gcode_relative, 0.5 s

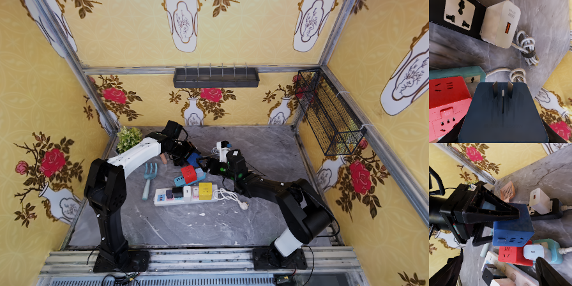R 352 -19 178, 57 76 -31, 35 -57 -75, 82. L 407 39 141, 21 -55 -81, 49 -65 58, 59. Camera -134 -62 882, 65 0 -76, -1 -100 -1

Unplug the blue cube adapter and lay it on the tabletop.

T1 G91 G1 X0.0 Y0.0 Z0.0 A0.0 B0.0 C0.0 S82.5
T2 G91 G1 X0.6 Y-0.7 Z1.4 A-0.3 B-0.2 C0.1 S17.7
